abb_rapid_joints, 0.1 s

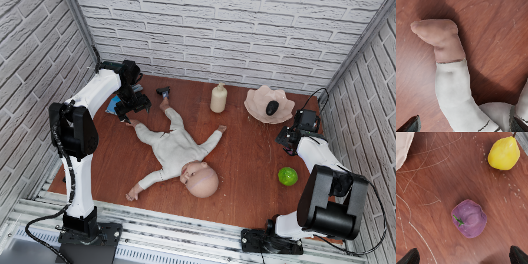R joints -13 83 50 -23 11 19, 343 -421 107, 47 -32 -83, -58 -82 -1, 78. L joints -10 126 116 -77 6 -45, 433 207 121, 4 -12 -99, 56 -82 12, 78. Camera -118 -47 846, 56 1 -83, 4 -100 2
T_ROB_R: MoveAbsJ [-12.9,83.4,50.2,-23.4,11.0,18.8], vmax, fine, tool0;
T_ROB_R: g_MoveTo 77.8;
T_ROB_L: MoveAbsJ [-9.7,126.2,116.2,-76.5,6.0,-45.0], vmax, fine, tool0;
T_ROB_L: g_MoveTo 77.6;

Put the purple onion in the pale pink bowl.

T_ROB_R: MoveAbsJ [-13.3,83.6,49.7,-22.4,12.1,18.0], vmax, fine, tool0;
T_ROB_R: g_MoveTo 77.6;
T_ROB_L: MoveAbsJ [-9.2,126.6,117.1,-78.4,3.4,-45.9], vmax, fine, tool0;
T_ROB_L: g_MoveTo 78.1;
